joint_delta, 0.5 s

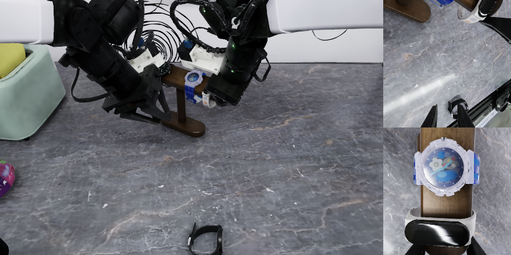R joints 37 104 84 -42 9 -29, 373 -57 146, 46 14 -88, 81 -47 35, 45. L joints -33 86 66 -44 21 -26, 267 66 167, 15 -53 -84, -23 -84 49, 24. Camera -198 -20 541, 76 5 -65, 5 -100 -2

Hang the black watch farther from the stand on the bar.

R500500500500500500494 L317460423540306317506
